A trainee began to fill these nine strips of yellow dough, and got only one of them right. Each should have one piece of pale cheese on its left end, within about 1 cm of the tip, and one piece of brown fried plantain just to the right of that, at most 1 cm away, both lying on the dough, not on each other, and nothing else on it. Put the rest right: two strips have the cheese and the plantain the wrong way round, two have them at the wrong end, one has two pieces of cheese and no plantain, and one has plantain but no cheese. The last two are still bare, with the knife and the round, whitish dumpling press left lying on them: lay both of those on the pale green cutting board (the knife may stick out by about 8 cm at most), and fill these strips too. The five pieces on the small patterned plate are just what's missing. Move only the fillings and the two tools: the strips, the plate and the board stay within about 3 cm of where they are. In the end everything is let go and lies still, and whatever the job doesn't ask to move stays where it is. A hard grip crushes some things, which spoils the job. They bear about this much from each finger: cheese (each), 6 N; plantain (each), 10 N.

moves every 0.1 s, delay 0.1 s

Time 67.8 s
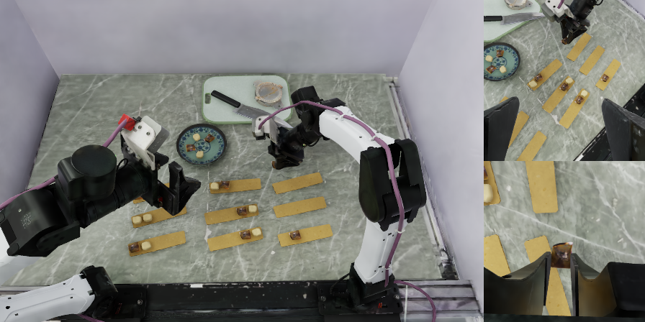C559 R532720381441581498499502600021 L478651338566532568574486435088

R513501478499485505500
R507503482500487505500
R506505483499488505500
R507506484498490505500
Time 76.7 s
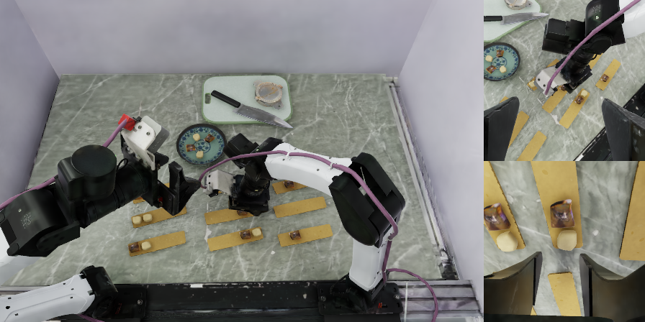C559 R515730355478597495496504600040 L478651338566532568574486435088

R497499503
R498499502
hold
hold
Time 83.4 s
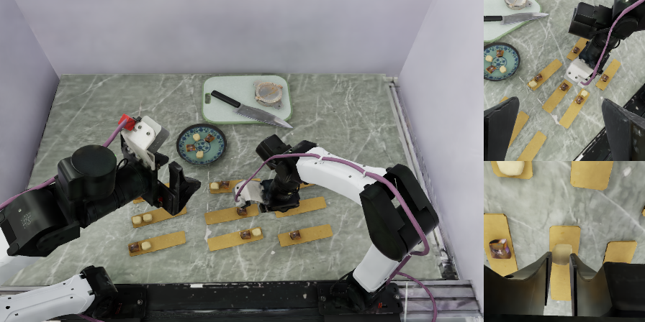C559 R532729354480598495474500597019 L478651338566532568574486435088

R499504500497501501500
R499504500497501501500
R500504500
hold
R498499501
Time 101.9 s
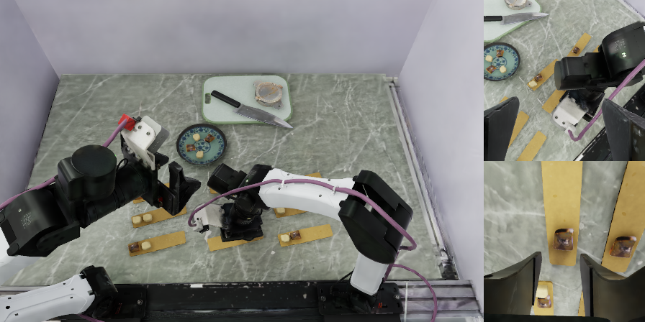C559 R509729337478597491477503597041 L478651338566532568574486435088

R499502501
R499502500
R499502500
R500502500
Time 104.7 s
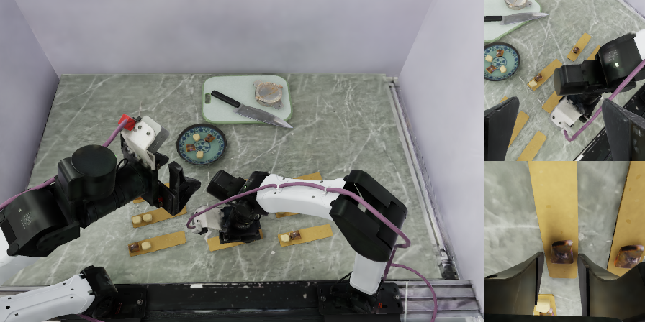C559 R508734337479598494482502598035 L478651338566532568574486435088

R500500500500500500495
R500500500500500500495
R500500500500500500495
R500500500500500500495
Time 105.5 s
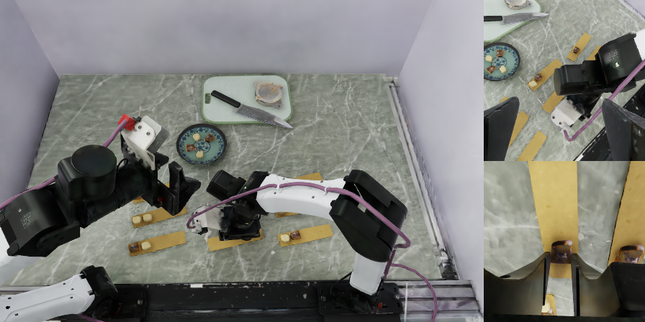C559 R508734337479598494482502598022 L478651338566532568574486435088

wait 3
R500494500
R500489500
R500479500
R499468500
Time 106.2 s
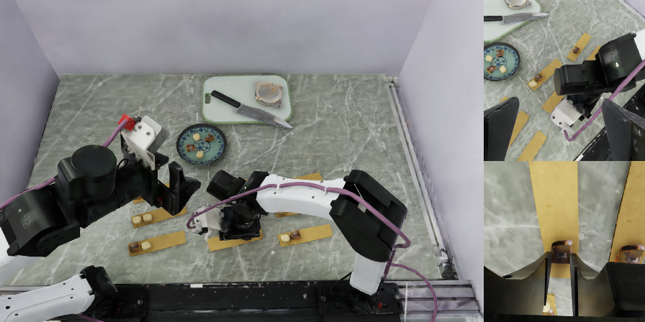C559 R509734336479598494482502598021 L478651338566532568574486435088

R484464497
R472465495
R472472493
R476485492
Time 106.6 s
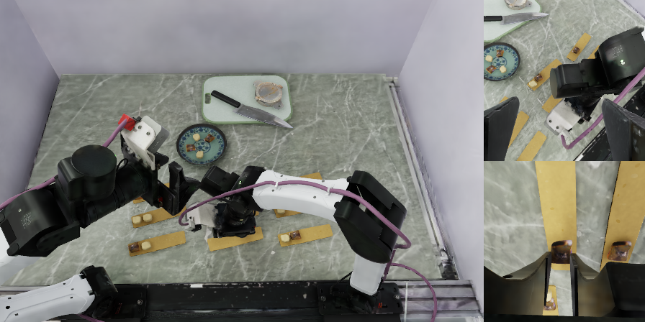C559 R503727336478597494481501598021 L478651338566532568574486435088

R483497494
R484500495499502498500
R483498497
R487494499
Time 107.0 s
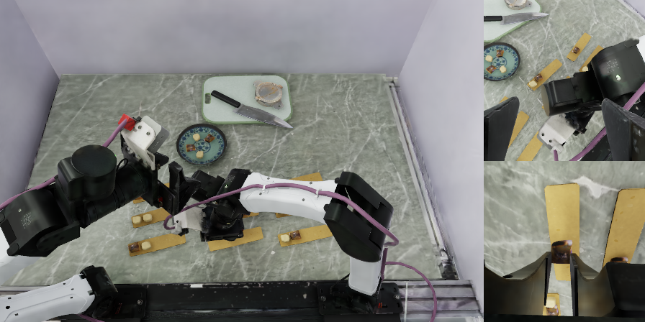C559 R498727333480598494481503598021 L478651338566532568574486435088

R491495501
R495498502
R495501503
R495504503
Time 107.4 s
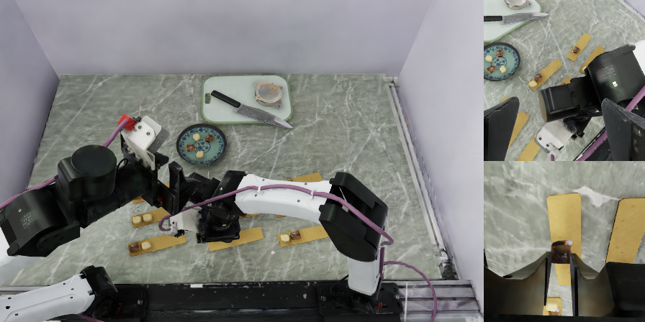C559 R496728332480598493482503598021 L478651338566532568574486435088

R495506503
R496506502
R498504502
R498502501
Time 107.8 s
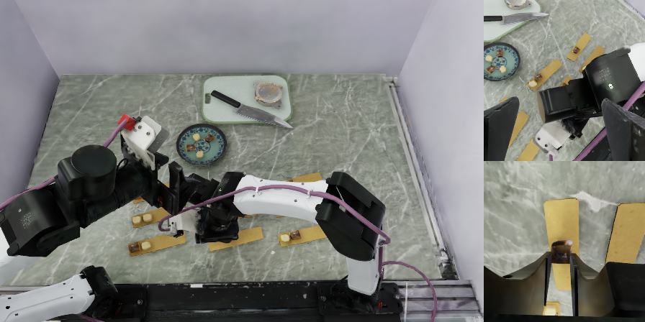C559 R495729333479598494482503598021 L478651338566532568574486435088

R498500501
R498500501
hold
hold
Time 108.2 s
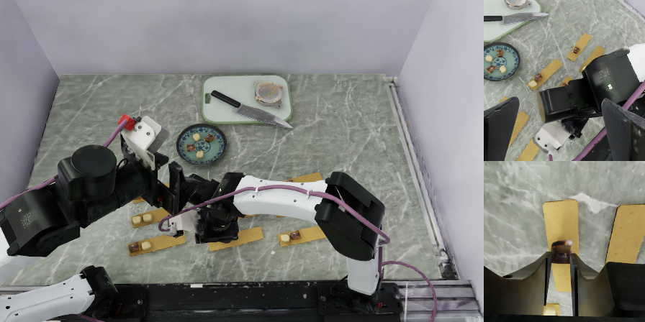C559 R495730333479598494482502598021 L478651338566532568574486435088

R499503500
R500507500
R500509500
R500510500
R499509500
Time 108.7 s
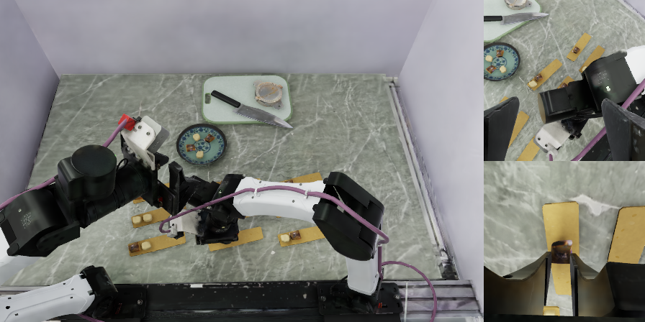C559 R495732333479598494482502598021 L478651338566532568574486435088

R499508501
R499505501
R498503501
hold
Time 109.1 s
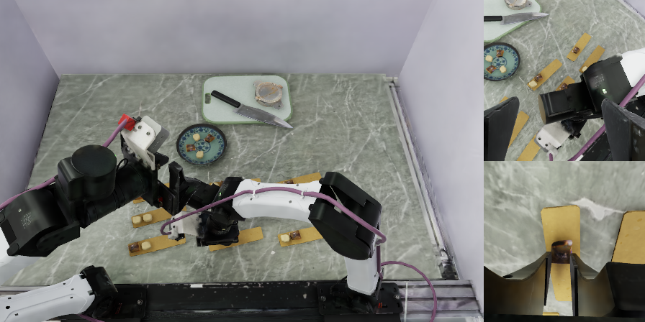C559 R495734333479598494482502598021 L478651338566532568574486435088

hold
hold
hold
hold
R500500500500500500520
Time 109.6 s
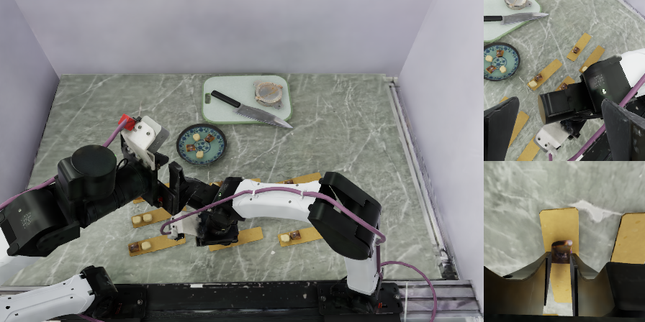C559 R495734333479598494482502598020 L478651338566532568574486435088

R500500500500500500520
R500500500500500500515
hold
hold
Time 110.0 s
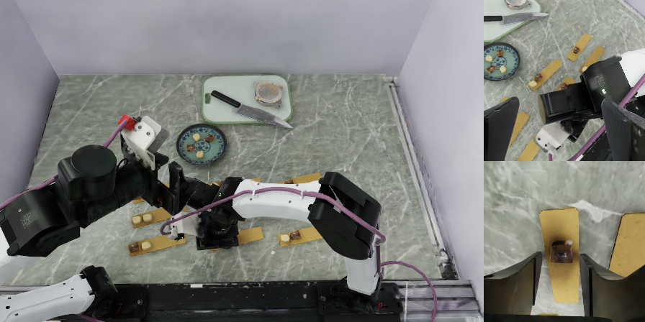C559 R495734333479598494482502598040 L478651338566532568574486435088

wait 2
R500494500
R500488500
R500477500
R500466500
R505457514
R512452527
R520462537
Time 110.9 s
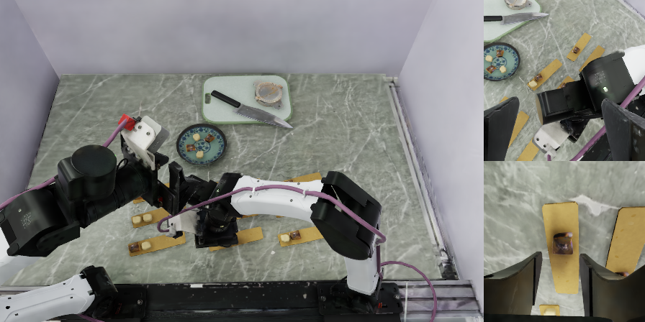C559 R495730334481598494483503598040 L478651338566532568574486435088

R524472543
R523483539500496502500
R514486523500494502500
R508491518500494503500
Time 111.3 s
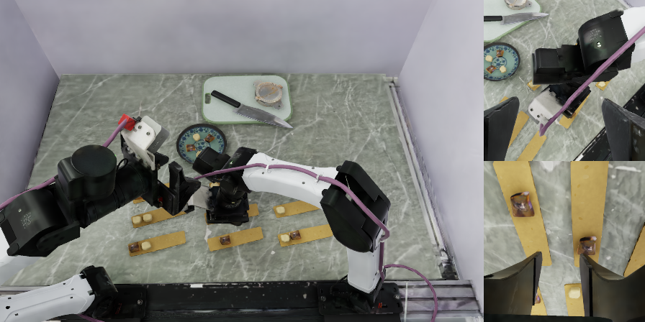C559 R503725347481598496487502599040 L478651338566532568574486435088

R504496514499494503500
R504499515499495503500
R505501515499496503500
R503501512499497503500
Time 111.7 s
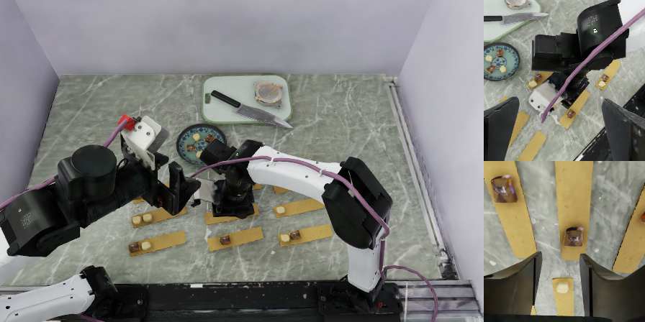C559 R505725351481598495484502599040 L478651338566532568574486435088

R499502507499497503500
R497504503499497503500
R497507501499497503500
R498509501498498503500
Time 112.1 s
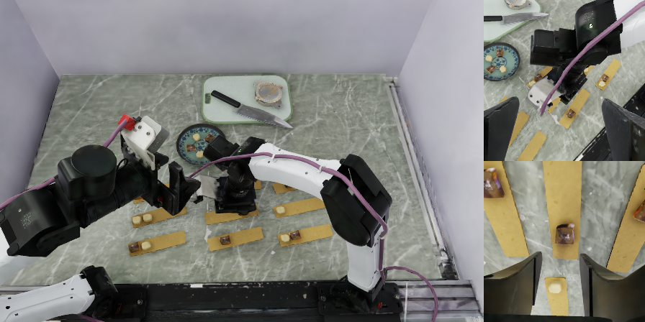C559 R506727353480598496483501599040 L478651338566532568574486435088

R499509500498498502500
R498508500498498502500
R498505500498498502500
R499502500498498502500
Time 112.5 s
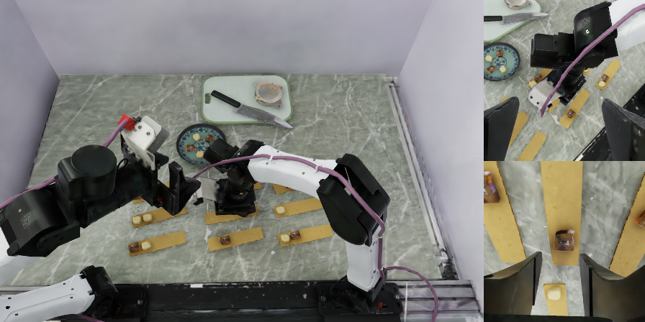C559 R506729353481598496483501599040 L478651338566532568574486435088

R499500500498498502500
R499500500498498502500
R499500500498498502500
R500502501498500502500
R500505502499502502500
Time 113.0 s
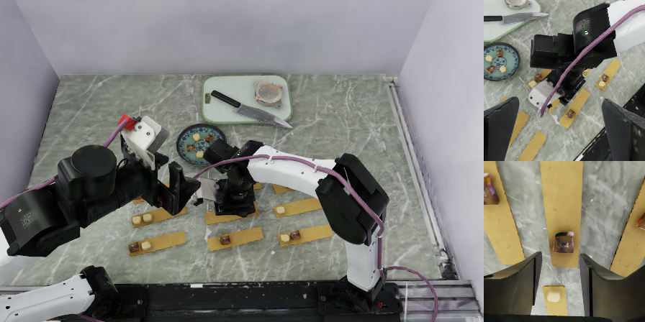C559 R506730353480598495483501599040 L478651338566532568574486435088

R501508502
R500510501
R500510500
R499509501
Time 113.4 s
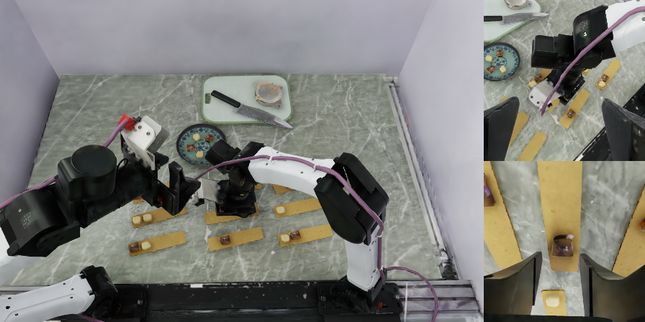C559 R506732353479598495483502599040 L478651338566532568574486435088

R499507501
R499504501
R500502501
hold
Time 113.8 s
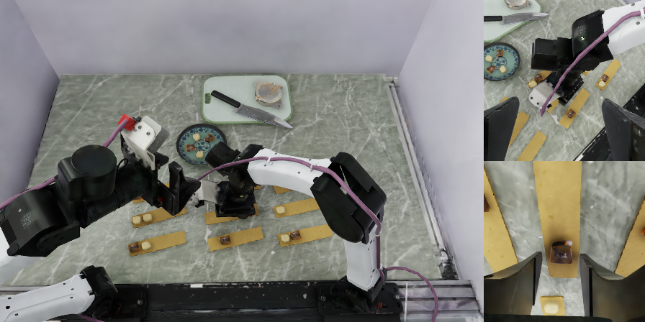C559 R506734354479598495483501599040 L478651338566532568574486435088

hold
hold
hold
hold
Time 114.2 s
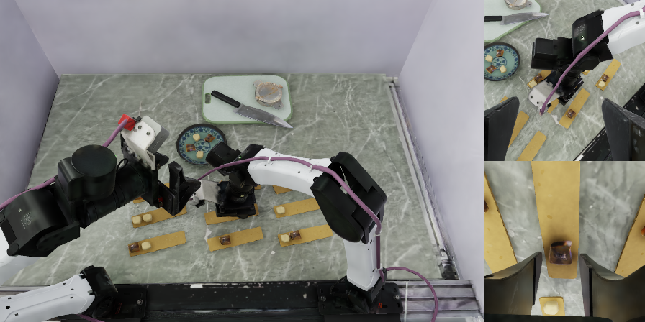C559 R506734354479598495484502599040 L478651338566532568574486435088

hold
R500499499500501500495
R500499500500501500495
R500499500500500500495
R499499500500500500495
R499499500500500500495
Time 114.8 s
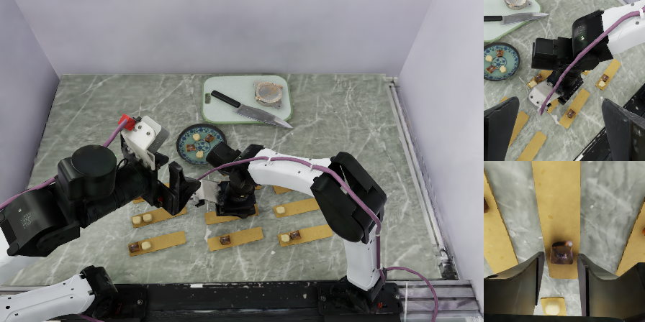C559 R506735354479598495485502599035 L478651338566532568574486435088

R499499500500500500495
R499499500500500500495
R499499500500500500495
R499499500500500500495
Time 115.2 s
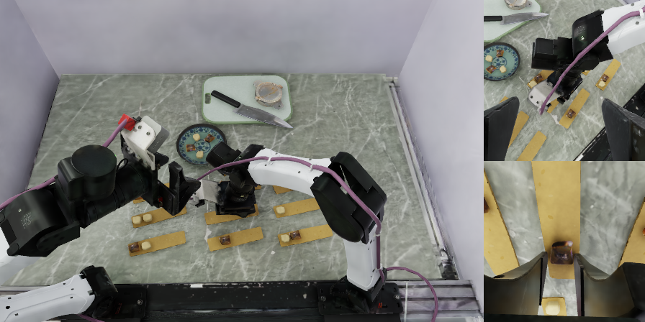C559 R506735354479598495485502599028 L478651338566532568574486435088

R499499500500500500495
R499499500500500500495
R499499500500500500495
hold
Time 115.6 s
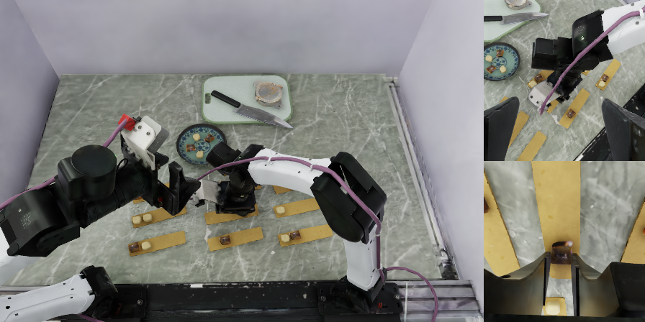C559 R506735354479598495485502599022 L478651338566532568574486435088

hold
hold
R499493500
R500487501
R500476501
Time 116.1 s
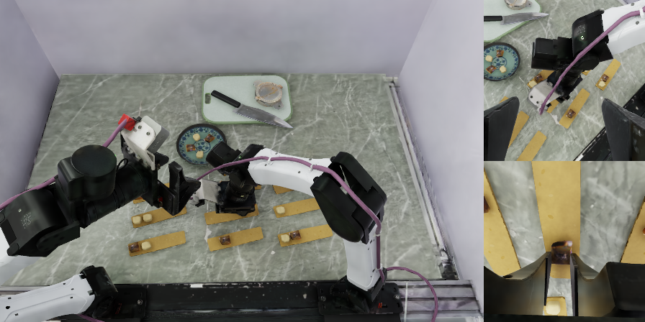C559 R506734354479598495485502599021 L478651338566532568574486435088

R500467500
R516460500
R532456501
R547464501
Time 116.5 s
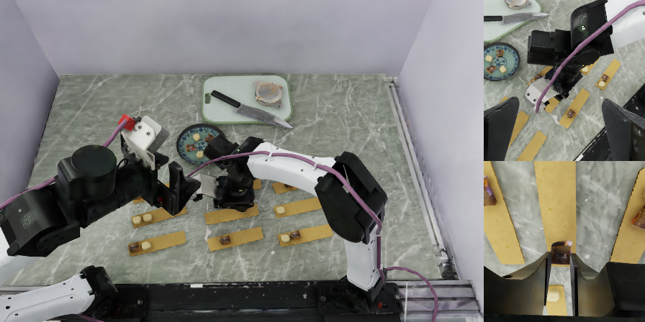C559 R506728354479598494486503599020 L478651338566532568574486435088

R553474503
R554490499500497500500
R552502496499496499500
R550506497499495499500
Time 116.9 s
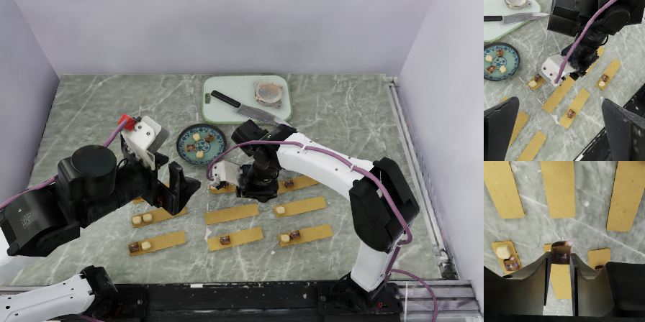C559 R523720356478597495490502599020 L478651338566532568574486435088

R545505499500495500500
R531502499501494501500
R524505498502494501500
R518509497501494501500
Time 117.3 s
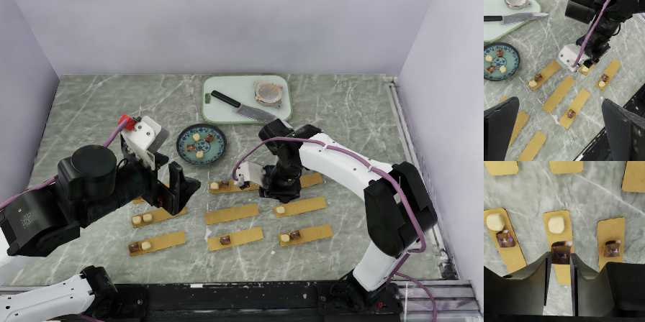C559 R534722357479598495490503599020 L478651338566532568574486435088

R518512497501495501500
R516510501502497502500
R511507502503497502500
R505505502503496503500
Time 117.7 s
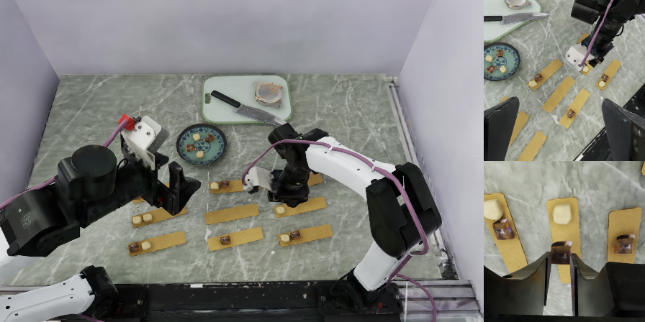C559 R539725356480598492489506599020 L478651338566532568574486435088

R501505502503496503500
R501507501503497502500
R501509500503497502500
R501510499502498501500
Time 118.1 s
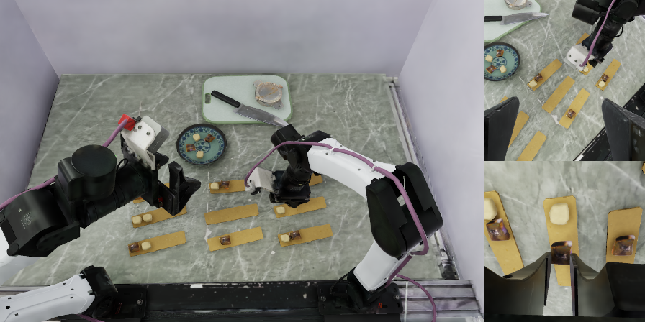C559 R539727357479598493488504599020 L478651338566532568574486435088

R501509500502498501500
R501506500502498501500
R502505500
R502505498
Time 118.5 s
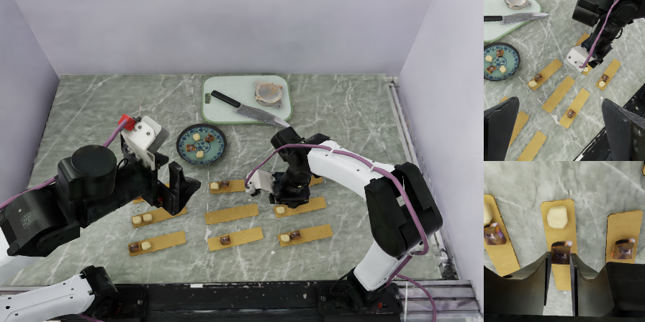C559 R539729357478597495488503599020 L478651338566532568574486435088

R502504498
R503504498
R503504498
R502503498
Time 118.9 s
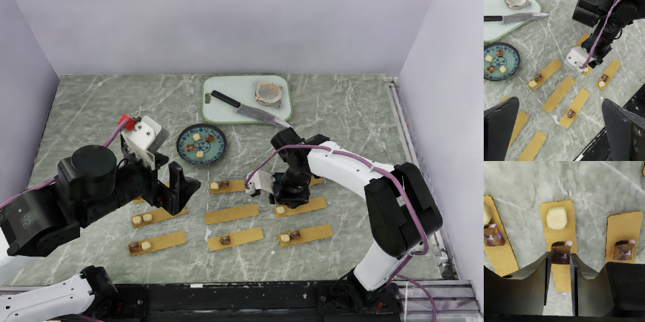C559 R539729357478597495487503599020 L478651338566532568574486435088

hold
hold
hold
hold
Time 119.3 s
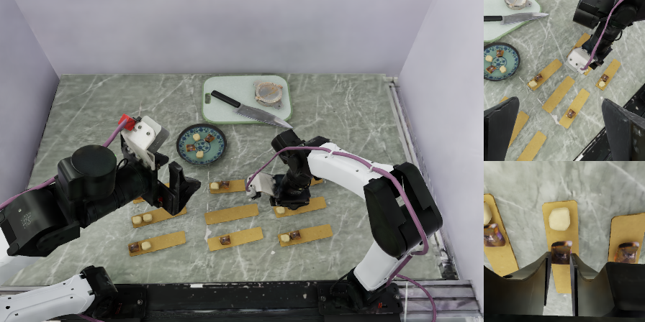C559 R540730356478597494486502599020 L478651338566532568574486435088

hold
hold
hold
hold
hold
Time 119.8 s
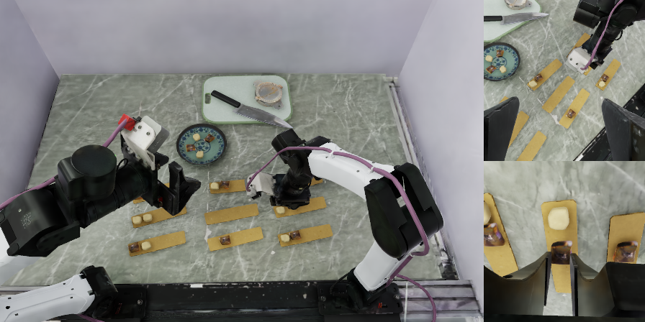C559 R540730357478597495486502599020 L478651338566532568574486435088

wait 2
R500503499
R500507499
R499509499
R498510500
R497511501
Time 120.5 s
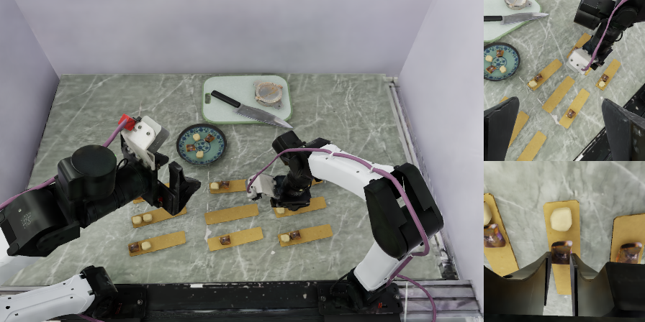C559 R540731356478597495486502599020 L478651338566532568574486435088

R497511501
R498509501
R498508500
R498507500
